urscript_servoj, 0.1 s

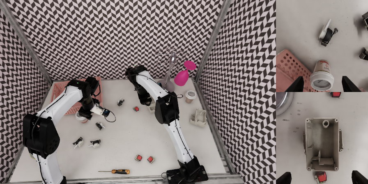R joints 24 140 139 -93 19 111, 436 -170 116, 7 -32 -94, -100 -6 -5, 89. L joints -25 111 99 -75 -4 93, 351 156 137, 8 3 -100, -89 46 -6, 55. Camera -147 -36 874, 64 -9 -76, -14 -99 0
servoj([0.4186, 2.4389, 2.4219, -1.6154, 0.3282, 1.9409]) # right
rq_move(12) # right
servoj([-0.4351, 1.9336, 1.7326, -1.3102, -0.0631, 1.6222]) # left
rq_move(106) # left

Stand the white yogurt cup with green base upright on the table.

rq_move(13) # right
servoj([-0.3226, 1.9771, 1.9171, -1.4450, -0.0924, 1.1662]) # left
rq_move(1) # left
